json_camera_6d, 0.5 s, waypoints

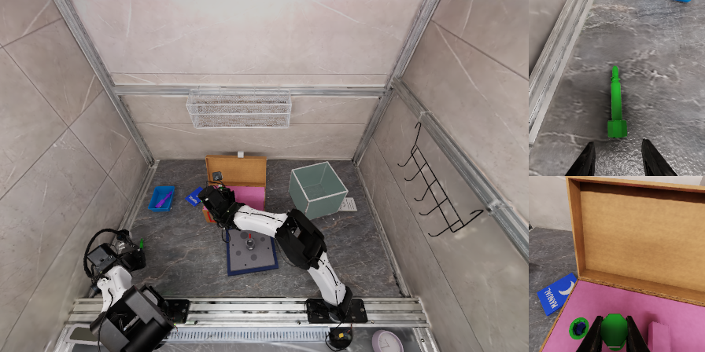R -176 59 910, -16 -41 90, 98 -14 11, 20. L -495 311 849, -20 7 98, 95 -24 21, 40. Camera 905, 1 -65 -76
{"right": {"position": [-0.176, 0.059, 0.910], "rotation": [-0.077, -0.901, -0.427, 0.984, -0.138, 0.114], "gripper": 0.020}, "left": {"position": [-0.495, 0.311, 0.849], "rotation": [-0.245, -0.969, 0.021, 0.949, -0.235, 0.208], "gripper": 0.040}}

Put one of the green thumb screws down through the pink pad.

{"right": {"position": [-0.177, 0.065, 0.918], "rotation": [-0.069, -0.899, -0.432, 0.984, -0.133, 0.120], "gripper": 0.000}, "left": {"position": [-0.495, 0.311, 0.849], "rotation": [-0.245, -0.969, 0.021, 0.950, -0.235, 0.206], "gripper": 0.040}}
